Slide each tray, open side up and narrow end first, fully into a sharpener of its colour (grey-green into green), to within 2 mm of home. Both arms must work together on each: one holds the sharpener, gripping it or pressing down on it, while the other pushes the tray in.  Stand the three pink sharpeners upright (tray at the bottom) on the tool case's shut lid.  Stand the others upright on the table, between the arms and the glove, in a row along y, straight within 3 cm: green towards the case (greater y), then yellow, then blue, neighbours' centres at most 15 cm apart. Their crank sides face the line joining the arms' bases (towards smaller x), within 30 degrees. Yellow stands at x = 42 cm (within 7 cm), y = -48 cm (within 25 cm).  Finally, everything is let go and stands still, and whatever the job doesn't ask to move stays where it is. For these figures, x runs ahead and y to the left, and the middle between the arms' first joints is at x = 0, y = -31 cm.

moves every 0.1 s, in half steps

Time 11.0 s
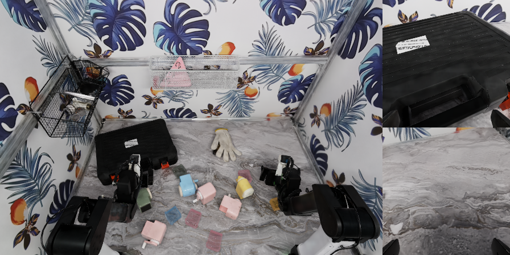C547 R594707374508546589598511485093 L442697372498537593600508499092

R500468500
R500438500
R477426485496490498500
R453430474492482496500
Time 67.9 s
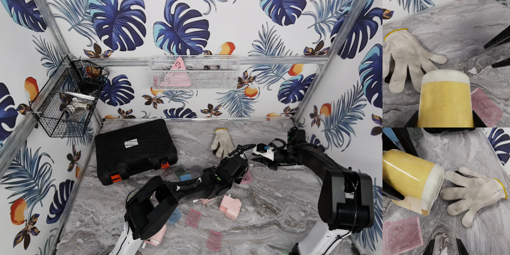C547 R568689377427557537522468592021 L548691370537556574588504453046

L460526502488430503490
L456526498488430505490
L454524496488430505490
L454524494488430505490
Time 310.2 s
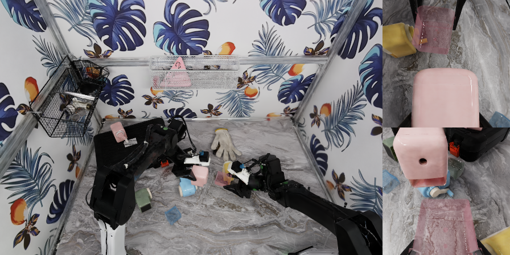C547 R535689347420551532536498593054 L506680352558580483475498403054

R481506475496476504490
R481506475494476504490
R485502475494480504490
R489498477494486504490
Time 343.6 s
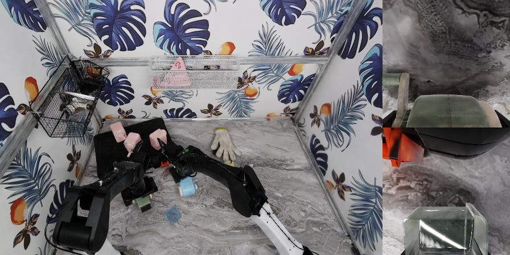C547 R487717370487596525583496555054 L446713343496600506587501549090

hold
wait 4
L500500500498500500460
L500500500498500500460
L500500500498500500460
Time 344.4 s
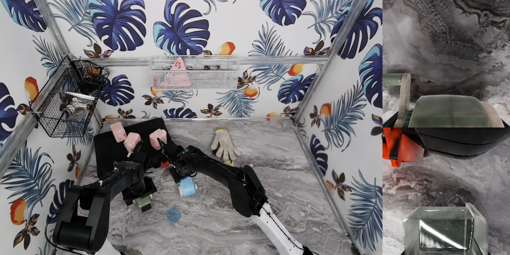C547 R487717370487596525583496555054 L446713343495600506587501549080

L500500500498500500460
L500500500500500498460
hold
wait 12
R502470498 L500464500
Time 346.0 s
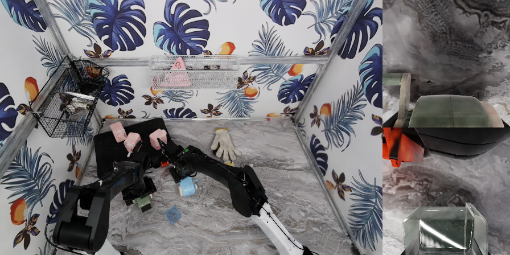C547 R487717370487596525583496555054 L446713343496600506587501549080

R502438498 L500428500
R522404499 L510384500504506504490
R538376504 L520350507514512507490
R570374499 L536352502525522513490
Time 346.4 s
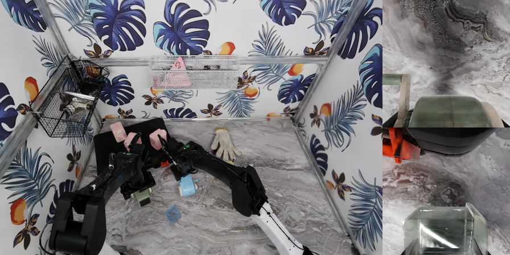C547 R490711370490597523583495555054 L448699345496600508588500547080

R590356498 L546372492531528522490
R566366499506500506490 L531420485521522519490
R558378493508498508490 L522440493521516519490
R555402487506496506490 L518446505527512519490
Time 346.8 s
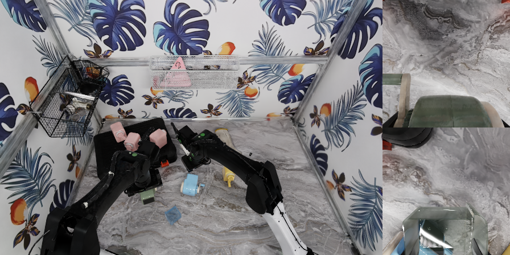C547 R502698372491597524585495553054 L454689342492598516594502535080

R559416475502496504490 L525438511533516520490
R563408477506496506490 L535434514539518516490
R569402479508498508490 L535434518541516514490
R569404477508498508490 L533438522543514514490
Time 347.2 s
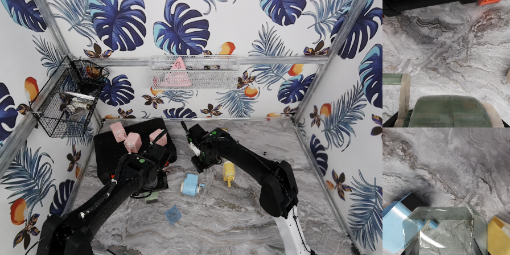C547 R513693367493598520584495554054 L460685341486596526597507524080

R567406475510498510490 L537444522545512514490
R568416467508496508490 L537448522545512512490
R566424465508496508490 L535452520545512512490
R566428463510496508490 L537456520546510510490
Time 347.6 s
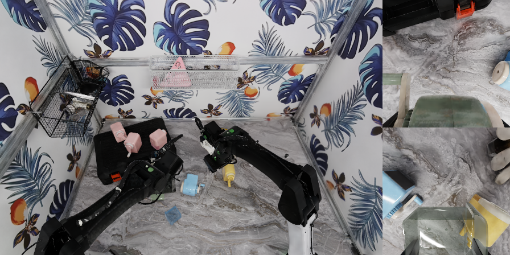C547 R526685363493598521584495554054 L468681341484589543598512513080

R568432459510496508490 L541458522550510508490
R564436459510496508490 L541458522550510506490
R562438459510496510490 L543458524552510504490
R560444453510496510490 L547454524554508503490
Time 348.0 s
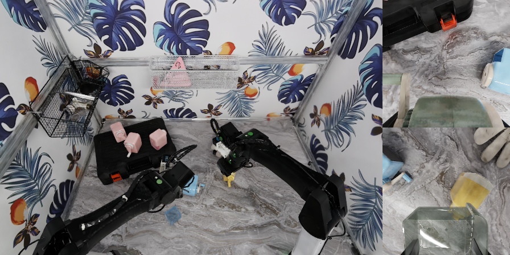C547 R537681357492597521584495554054 L474681341483582555598516506080

R558452451510496508490 L549454524554508501490
R559456447510496508490 L553452525554508501490
R557462447510496508490 L555452525554508499490
R557468447510496508490 L555454525554506499490
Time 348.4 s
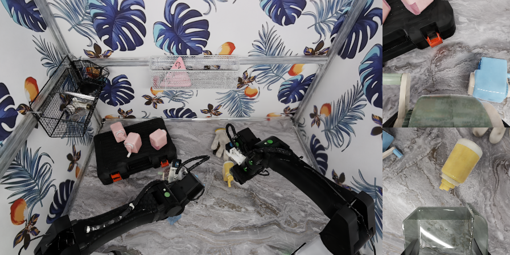C547 R550679347492597521584496554054 L483680342487569571598519500080

R534468466510496508490 L567456523558508499490
R511468484510496508490 L579458522564508497490
R496472496508496506490 L593458519568508493490
R494476498508498506490 L599452519571506487490
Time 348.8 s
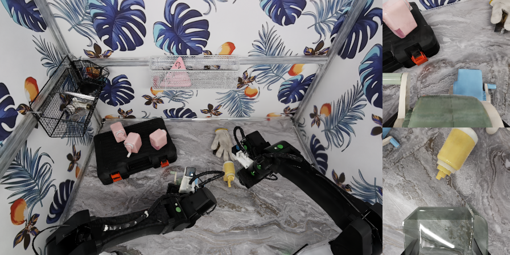C547 R553678344491597522584496554054 L492682342492554584597523494080

R494476498508498506490 L573446520559500485490
R494476498508498506490 L571448517555496479490
R496476498508498506490 L575452514555494475490
R498480500506500504490 L576462510551494474490
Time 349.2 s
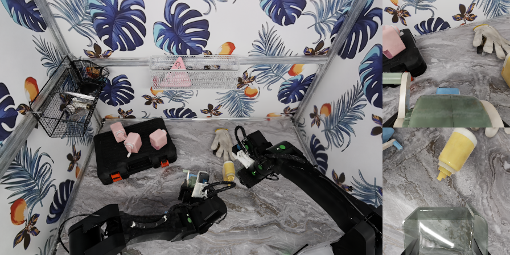C547 R553677344489596524584496554054 L506683344497533594597523495080

R498488500 L578480502547494472490
R498494502 L576480502544492466490
R498496502 L576486500544492462490
R498496502 L556472499534492466490
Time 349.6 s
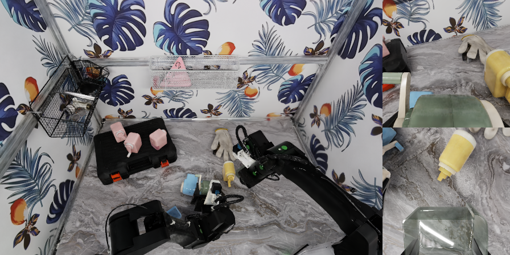C547 R553676344489596525584496554054 L517692344500519598597522496080

R498496502 L550474498530492461490
R500496504 L546478498526490459490
R500496502 L546498498524492461490
R500498502 L532496492517494471490
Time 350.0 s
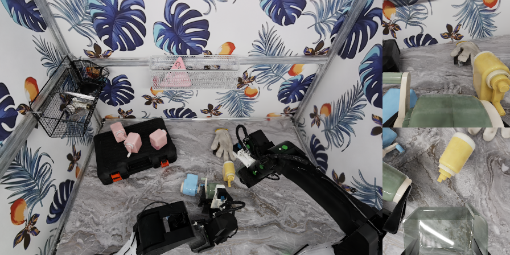C547 R553675344488596526584496554054 L523698345500510599599515499080

L518492491513494473490
L512484493511494473490
L512492495511496475490
L510502492509498480490
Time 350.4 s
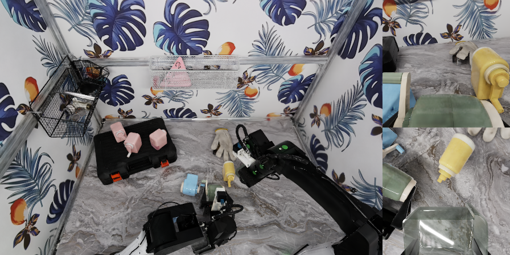C547 R553675344488596526584496554054 L524701345499507600600510501080

L510500492507498482490
L510498492505498486490
L512502493504500490490
L512508491502500490490
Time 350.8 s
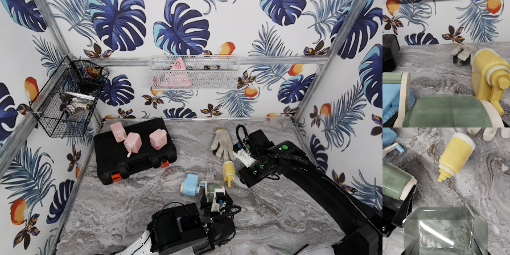C547 R553675344488596526584496554054 L524702345497505600600505503080

L510508490502502492490
L510508490
L510506490500502498508
L510506490
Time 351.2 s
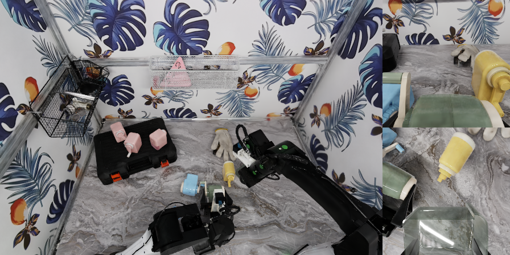C547 R553675344488596525584496554054 L524702345497504600600503503080

L510502490500502500514
L512500491500504500508
L512494491500504498508
L510488492
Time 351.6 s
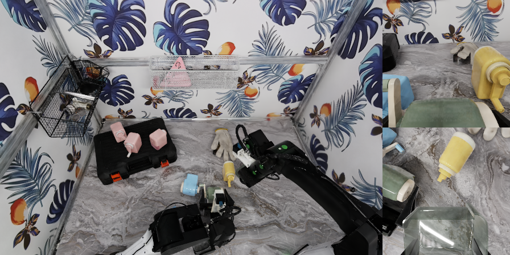C547 R553675344488596525584496554054 L524703345497505600600506503091

L510488492502502494500
L510486492502502494500
L510484492502502492500
L510484492502502492500
L508486494502502492500
L508486494502502492500
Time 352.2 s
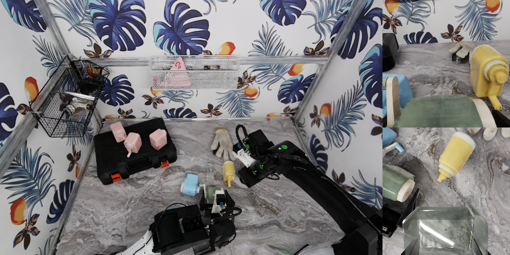C547 R553675344488596525584496554054 L524703344498505600600506502092

L506486498502500492500
L504486498502500494500
L504488500
L502490500
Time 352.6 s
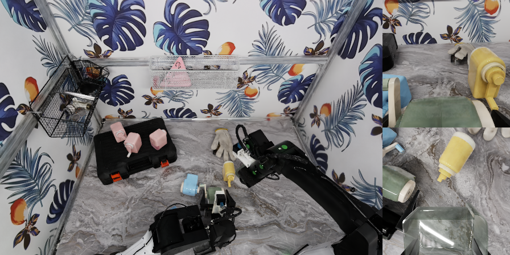C547 R553675344488596525584496554054 L525702344499505600600504501092

L500492500
L500494500
L500494500
L500496500
L500496500
L498496500
L498496500
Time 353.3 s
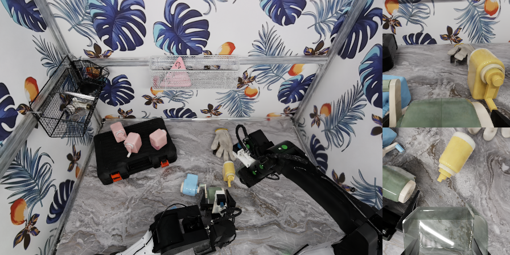C547 R553675344488596525584496554054 L525702344498504600600504501092

hold
hold
hold
hold
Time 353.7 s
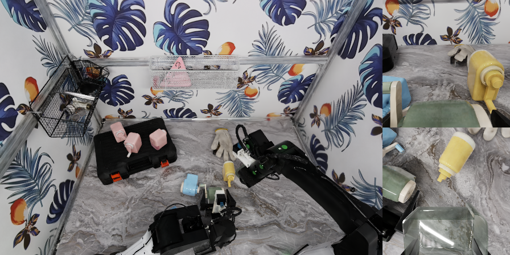C547 R553675344488596525584496554054 L525701344498504600600503502092

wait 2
R504514500500512500490 L499486476
R508528500500526500490 L500470450
R508532500500528500490 L499468446
R512540499500534500490 L494456456496510506500
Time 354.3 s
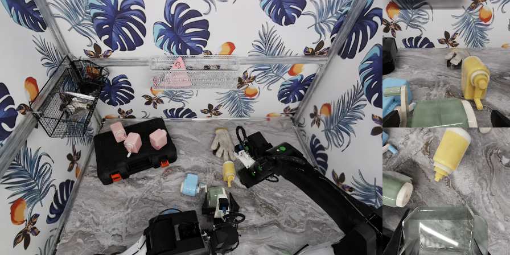C547 R554678344491596525589497546054 L527695337501503600600501499092

R512540501502538500490 L485450471491516512500
R510534502504534500490 L481460485489516514500
R510536502506538500490 L492466496487528515500
R512538505506544500490 L496488502483538523500
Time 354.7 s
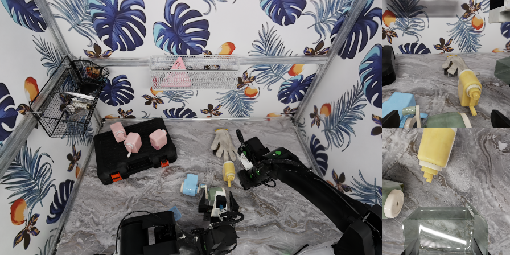C547 R555683344495597525595497532054 L525683334507505600600500493092

R514546503506550500490 L494510504480548531500
R518548503506554500490 L494512510479552529500
R518550505506554498490 L498522508479554529500
R518552505504556498490 L504532504479556529500
